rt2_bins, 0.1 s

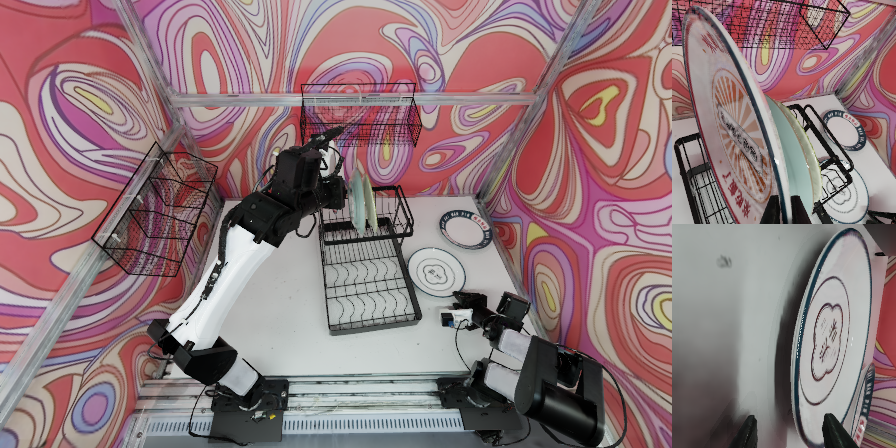R 255 -318 32, 76 30 -57, 58 8 81, 35. L 360 59 443, 78 -47 -42, -38 -88 28, 5. Camera -117 67 877, 63 0 -77, -1 -100 -1

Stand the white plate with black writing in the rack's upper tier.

0 132 130 126 127 129 129 154 128 126 128 127 128 127 255
